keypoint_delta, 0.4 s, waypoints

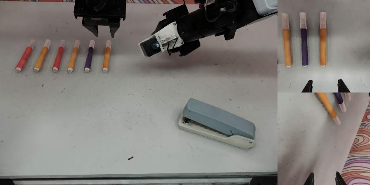R 61 325 506, -54 64 55, -43 -77 47, 31. L -72 296 484, -3 95 32, 100 2 2, 32. Camera 411, 2 71 70, 100 -3 0

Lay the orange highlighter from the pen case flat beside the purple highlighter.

R500500500502504498498497502 L500499501506500502497500502
